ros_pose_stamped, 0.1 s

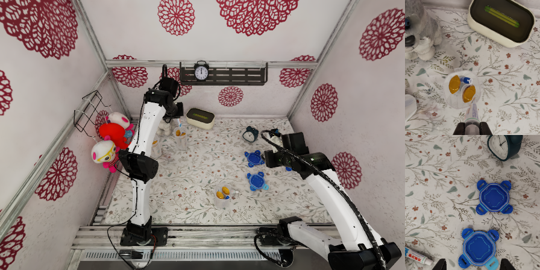R 273 -240 249, 60 16 -78, 21 -98 -3, 40. L 487 180 294, 52 -10 -85, 3 -99 13, 12. Camera -130 53 879, 64 0 -77, 0 -100 0
right_pose: {position: {x: 0.2725, y: -0.2397, z: 0.2494}, orientation: {x: -0.939, y: -0.096, z: -0.327, w: 0.052}}
right_gripper: {position: 0.0404}
left_pose: {position: {x: 0.4868, y: 0.1798, z: 0.2941}, orientation: {x: 0.960, y: 0.031, z: 0.271, w: 0.058}}
left_gripper: {position: 0.0117}

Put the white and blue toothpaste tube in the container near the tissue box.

right_pose: {position: {x: 0.2436, y: -0.2700, z: 0.2560}, orientation: {x: -0.956, y: -0.035, z: -0.292, w: 0.011}}
right_gripper: {position: 0.0415}
left_pose: {position: {x: 0.4934, y: 0.1879, z: 0.2608}, orientation: {x: 0.968, y: -0.007, z: 0.249, w: -0.002}}
left_gripper: {position: 0.0064}
